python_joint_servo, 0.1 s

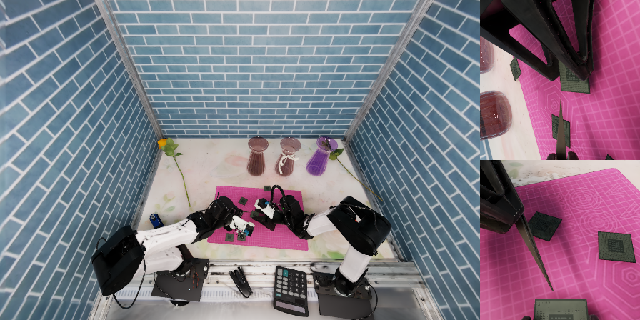R joints 44 104 30 42 -26 -15, 236 26 40, 23 85 -48, 96 -27 -1, 35. L joints -44 61 20 1 -1 77, 220 99 82, 56 -52 -64, -60 28 -75, 6. Camera -149 59 887, 63 7 -77, 10 -99 0
right.servo_j([0.763, 1.814, 0.527, 0.728, -0.462, -0.268])
right.gripper.move(0.035)
left.servo_j([-0.767, 1.056, 0.344, 0.017, -0.015, 1.345])
left.gripper.move(0.006)

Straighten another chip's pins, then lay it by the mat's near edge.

right.servo_j([0.653, 1.780, 0.607, 0.420, -0.801, -0.561])
right.gripper.move(0.000)
left.servo_j([-0.791, 1.040, 0.366, -0.011, 0.013, 1.343])
left.gripper.move(0.000)
